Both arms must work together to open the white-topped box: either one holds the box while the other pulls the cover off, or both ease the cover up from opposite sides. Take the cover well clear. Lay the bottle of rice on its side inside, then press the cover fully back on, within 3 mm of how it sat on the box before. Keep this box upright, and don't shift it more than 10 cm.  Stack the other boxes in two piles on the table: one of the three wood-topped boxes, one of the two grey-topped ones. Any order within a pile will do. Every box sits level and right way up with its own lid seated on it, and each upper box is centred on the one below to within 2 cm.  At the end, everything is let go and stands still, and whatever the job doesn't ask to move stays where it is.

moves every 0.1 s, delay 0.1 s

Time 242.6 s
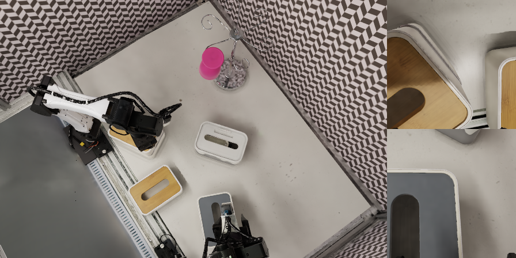C575 R528800252508578562597480513069 L457802316520598492549483415068

L521502471501494496500
L520503468501494496500
L522505461501494496500
L518505470500495496500
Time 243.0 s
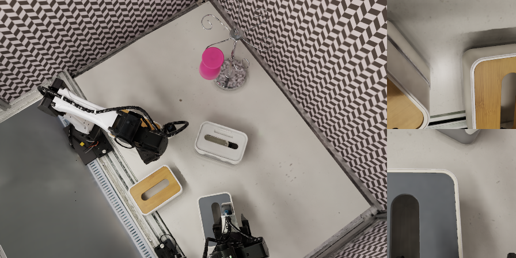C575 R528800252508578562597480513069 L461804305520598493551483416068

L517506471500494496500
L515507468500495496500
L516510460501495496500
L513509467501496496500
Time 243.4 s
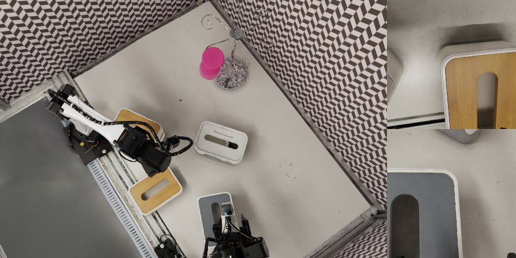C575 R528800252508578562597480513069 L464807295520598493553483417068

L511511469501495496500
L510512468501495496500
L510514463501495497500
L509513467501496497500
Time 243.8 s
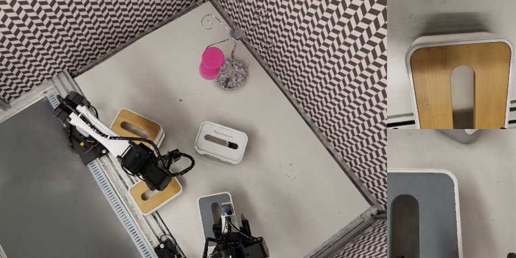C575 R528800252508578562597480513069 L465812284520598494554484417068

L507512473501496497500
L506510479501496496500
L505509480501497496500
L504509481501497497500
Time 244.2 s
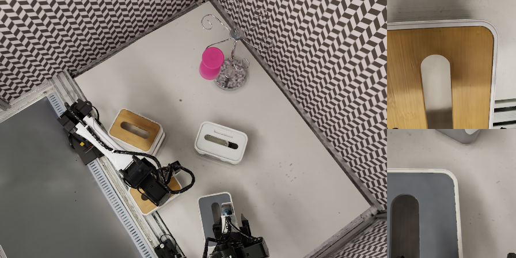C575 R528800252508578562597480513069 L465816276519598495556485418068

L505507484502497497500
L505506486502498497500
L505505488502498497500
L504505490501498497500
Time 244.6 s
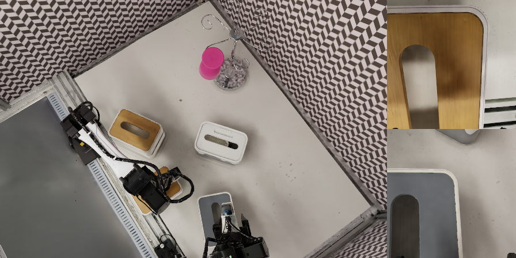C575 R528800252508578562597480513069 L465818271519598496557486419068

L504506490501498497500
L503506490502499497500
L503505491502499497500
L504503494502499497500
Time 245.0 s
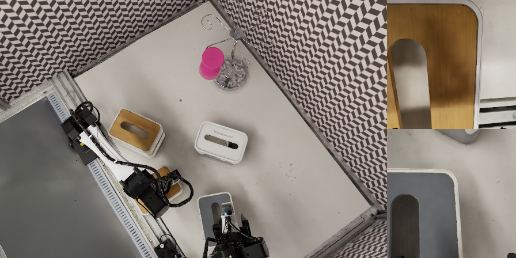C575 R528800252508578562597480513069 L465820269519598496557486419068

L505501496501499497500
L505501497501499497500
L505501497501500497500
L504501497501500497500
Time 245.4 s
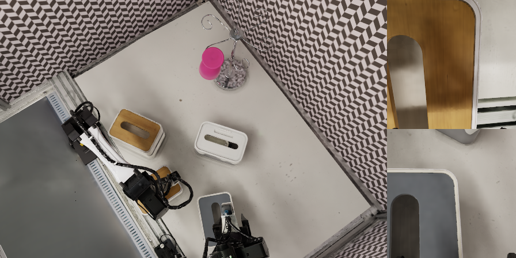C575 R528800252508578562597480513069 L465820269519598496558486420068

L504501498
L502501498
hold
hold
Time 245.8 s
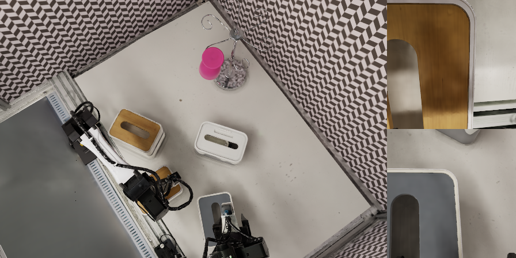C575 R528800252508578562597480513069 L466820268522598497557485419068

hold
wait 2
L500510501503500502500
L501519501505500504500
L500519501505500504500
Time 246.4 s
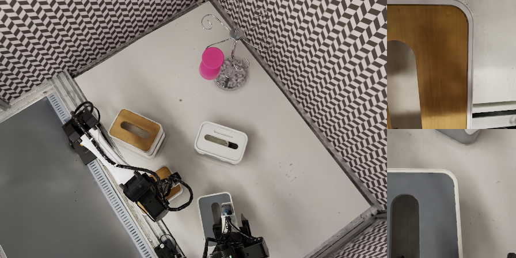C575 R528800252508578562597480513069 L466822268521598498557486419068

L499519502504500505500
L499515502503499504500
L500514502503499504500
L500514502503499504500
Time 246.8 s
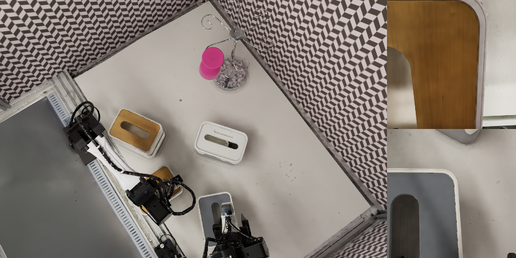C575 R528800252508578562597480513069 L466827268518598503558492419068

L499509502502500503500
L499507502502500502500
L500507502
L500509503502499503500
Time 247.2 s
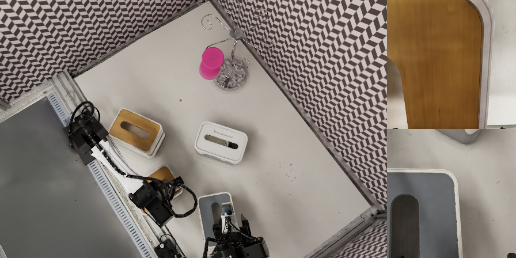C575 R528800252508578562597480513069 L467831267515599505558495419068

L500511503503499503500
L499510503503499503500
L498506504502500503500
L498503505
